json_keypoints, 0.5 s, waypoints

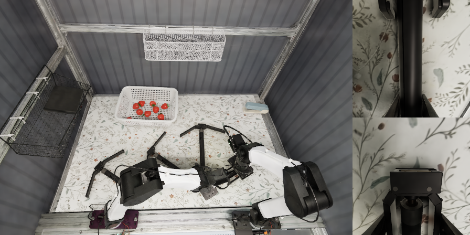R 220 -273 27, 7 -17 -98, -88 -48 2, 64. L 133 -110 18, 16 -28 -95, -88 -47 -1, 26. Camera -122 60 912, 60 -2 -80, 0 -100 2
{"right": {"points": [211.6, -252.1, 144.8, 256.8, -252.5, 25.9, 182.8, -292.6, 27.7]}, "left": {"points": [113.5, -75.9, 132.0, 112.3, -120.8, 18.3, 153.0, -99.0, 18.7]}}

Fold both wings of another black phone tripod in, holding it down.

{"right": {"points": [205.8, -249.7, 171.1, 258.6, -239.8, 50.0, 163.7, -299.4, 55.8]}, "left": {"points": [107.1, -67.8, 154.6, 105.9, -116.5, 39.5, 161.7, -75.0, 42.4]}}
